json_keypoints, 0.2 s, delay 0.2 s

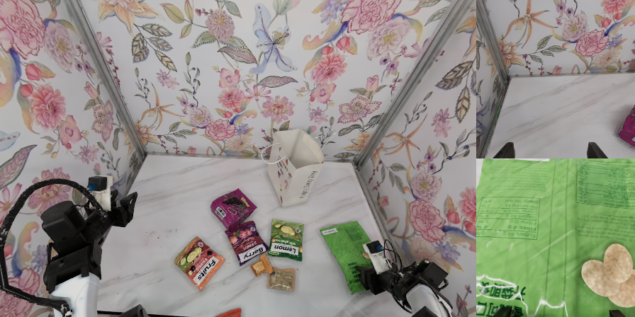R 218 -404 41, 63 21 -75, 34 -94 3, 62. L 298 376 300, 96 -8 -28, -8 -100 1, 58. Camera -44 23 834, 69 3 -72, 5 -100 0
{"right": {"points": [142.8, -428.4, 130.8, 204.3, -365.1, 39.8, 232.4, -442.2, 42.1]}, "left": {"points": [183.0, 385.5, 333.4, 294.5, 336.7, 299.9, 301.0, 414.6, 299.4]}}

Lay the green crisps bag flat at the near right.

{"right": {"points": [144.8, -428.6, 110.6, 209.1, -360.8, 25.5, 236.9, -435.4, 24.4]}, "left": {"points": [183.0, 385.2, 333.3, 294.6, 337.0, 299.8, 301.0, 413.8, 299.3]}}
